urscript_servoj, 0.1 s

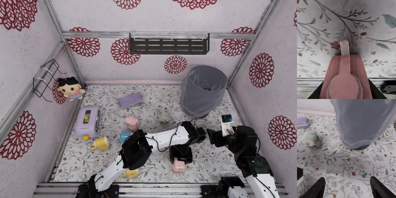R joints 1 33 34 -33 -10 -5, 244 -271 202, 84 18 -51, 21 -98 0, 74. L joints -67 135 118 -82 13 -62, 134 -96 56, -26 4 -97, -7 -100 -3, 56. Camera -131 59 879, 65 0 -76, 0 -100 0
servoj([0.0158, 0.5780, 0.5916, -0.5728, -0.1696, -0.0927]) # right
rq_move(47) # right
servoj([-1.1613, 2.3568, 2.0543, -1.4243, 0.2346, -1.0795]) # left
rq_move(95) # left

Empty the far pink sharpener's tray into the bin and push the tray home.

servoj([0.0181, 0.5794, 0.5919, -0.5725, -0.1692, -0.0924]) # right
rq_move(43) # right
servoj([-1.1662, 2.3464, 2.0724, -1.4341, 0.2379, -1.0875]) # left
rq_move(125) # left
